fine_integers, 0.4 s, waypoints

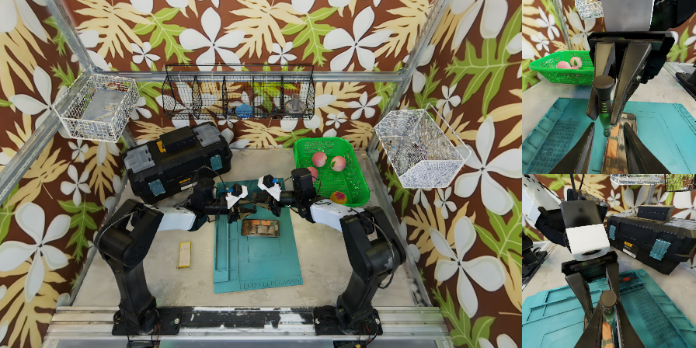R 348 -24 157, 16 94 -29, 98 -17 -1, 12. L 343 -11 122, 16 -95 -25, -99 -16 -1, 39. Camera -124 -43 886, 63 0 -78, 0 -100 0
34799,-2368,15706,-15722,-13069,-11523,1218,34349,-1075,12198,15285,-13069,11890,3888

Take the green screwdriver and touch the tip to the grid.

34754,-2384,15629,-15706,-13178,-11509,0,34749,-1875,11398,15524,-12805,11807,3918
